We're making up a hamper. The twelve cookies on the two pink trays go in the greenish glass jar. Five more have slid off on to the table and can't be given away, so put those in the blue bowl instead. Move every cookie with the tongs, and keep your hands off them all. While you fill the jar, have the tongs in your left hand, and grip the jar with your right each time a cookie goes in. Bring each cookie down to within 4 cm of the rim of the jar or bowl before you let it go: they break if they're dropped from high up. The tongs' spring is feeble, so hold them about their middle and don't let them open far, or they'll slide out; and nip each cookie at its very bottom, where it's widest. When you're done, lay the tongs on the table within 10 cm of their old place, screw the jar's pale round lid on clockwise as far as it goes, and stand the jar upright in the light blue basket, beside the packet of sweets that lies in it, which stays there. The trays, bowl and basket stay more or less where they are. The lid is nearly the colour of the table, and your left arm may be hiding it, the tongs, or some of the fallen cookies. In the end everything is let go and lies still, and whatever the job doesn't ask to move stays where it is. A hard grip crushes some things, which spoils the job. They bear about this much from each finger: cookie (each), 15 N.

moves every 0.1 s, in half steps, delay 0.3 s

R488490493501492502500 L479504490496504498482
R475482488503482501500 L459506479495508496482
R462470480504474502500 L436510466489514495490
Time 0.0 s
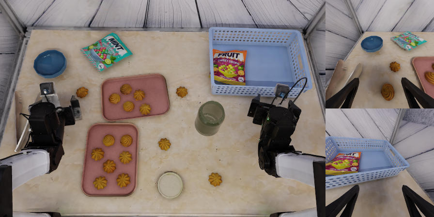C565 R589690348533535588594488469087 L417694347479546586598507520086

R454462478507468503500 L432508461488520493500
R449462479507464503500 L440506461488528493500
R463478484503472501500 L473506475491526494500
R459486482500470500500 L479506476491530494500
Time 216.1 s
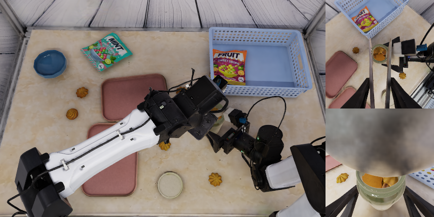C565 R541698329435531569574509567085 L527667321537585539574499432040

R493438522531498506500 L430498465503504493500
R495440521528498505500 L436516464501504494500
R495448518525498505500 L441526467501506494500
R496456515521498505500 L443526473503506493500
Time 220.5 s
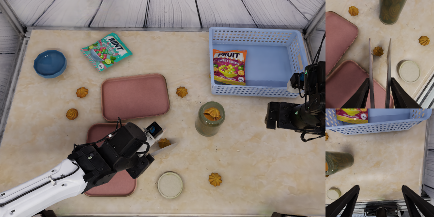C565 R583672321500597524599504485085 L489694303540585535568498427040

R515514473483508497500
R512512475484506499500
R508508483489504498500
R502504489493502497500
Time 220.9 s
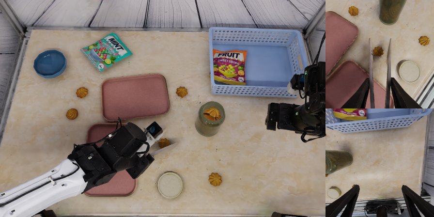C565 R584673319500598521599503484085 L489694303540585535568498427040

R501500494
hold
hold
R498498504
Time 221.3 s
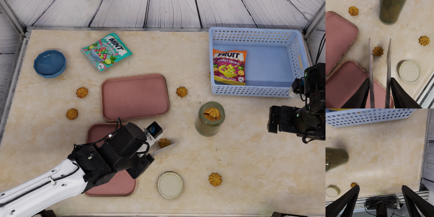C565 R585674317502599515598501481085 L489694303540585535568498427040

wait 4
L501510504
L501518509503500501500
L500520510
L498528508
L494534502
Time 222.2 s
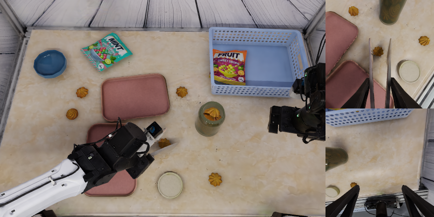C565 R586674316503599515598500481085 L489694303540584535568498427040

L493540497
L489538495497500507500
L489536495497500507500
L489536495
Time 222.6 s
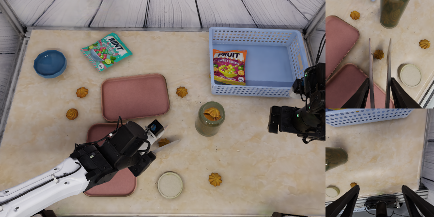C565 R586674316503599515598500481085 L491694305542583537569498427040

L489538495
L488536493497500507500
L488532493499500506500
L488526493
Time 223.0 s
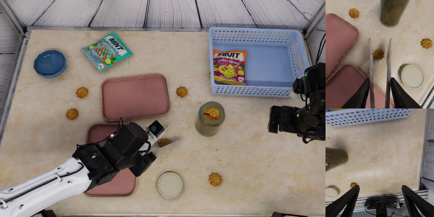C565 R586674317503599515598500481085 L491696305541583537569498427040

L488526493
L488524493497500507500
L488524493497500507500
L488522493497500507500
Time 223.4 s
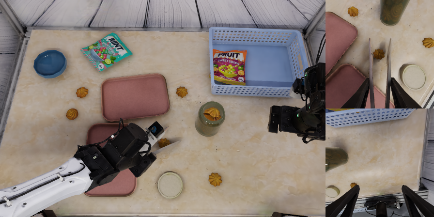C565 R586674317503599515598500481085 L491698305541583537569498427040

L491516494
L496506498
hold
hold
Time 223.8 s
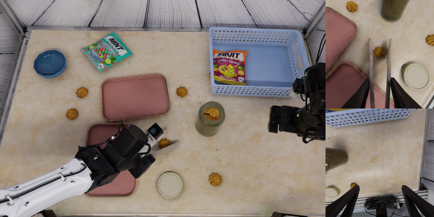C565 R586674317503599515598500481085 L490700305540584536569499427040

L499502498500502500495
L499500498500502500495
L499500498500500500494
L502500499500500500494
L500500500499500498494
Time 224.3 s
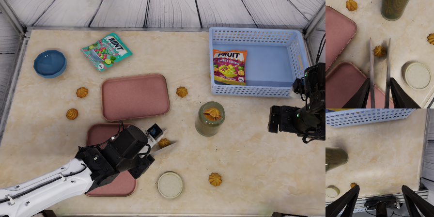C565 R586674317503599515598500481085 L489700305539584536568500427037

L500500500499500498495
L501500497499500498495
L499500498500500500507
hold
